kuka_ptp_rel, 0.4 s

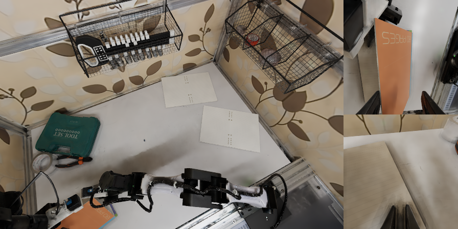R joints 59 150 109 10 -16 -10, 302 298 19, 18 85 -50, 98 -21 0, 13. L joints 20 97 80 -90 10 99, 232 361 136, -21 -25 -95, -95 -19 26, 57. Camera 170 16 766, 40 -19 -90, -43 -90 1

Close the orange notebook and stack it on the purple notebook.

R: PTP_REL {A1 -5.84, A2 -12.32, A3 -13.73, A4 -0.22, A5 -1.07, A6 1.00}
R: GRIP(42.5)
L: PTP_REL {A1 -0.67, A2 6.36, A3 -1.34, A4 7.90, A5 0.12, A6 -0.60}
L: GRIP(79.8)
